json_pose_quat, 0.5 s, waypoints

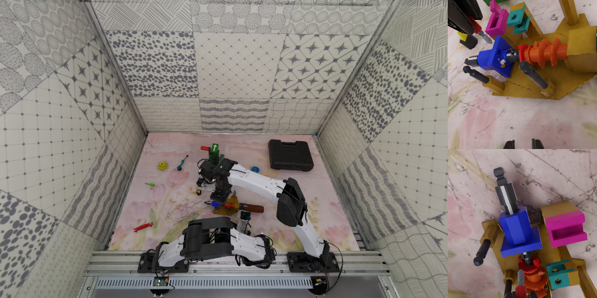R 238 76 98, -1 4 -100, 92 -40 -2, 7. L 137 35 51, 78 35 -51, 9 -88 -47, 15. Camera -116 76 888, 64 -1 -77, 0 -100 2
{"right": {"position": [0.238, 0.076, 0.098], "rotation": [0.020, -0.837, -0.547, -0.008], "gripper": 0.007}, "left": {"position": [0.137, 0.035, 0.051], "rotation": [0.238, -0.867, 0.068, -0.432], "gripper": 0.015}}

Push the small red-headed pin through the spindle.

{"right": {"position": [0.238, 0.071, 0.081], "rotation": [0.002, -0.831, -0.557, -0.005], "gripper": 0.000}, "left": {"position": [0.136, 0.047, 0.059], "rotation": [0.268, -0.856, 0.082, -0.436], "gripper": 0.014}}
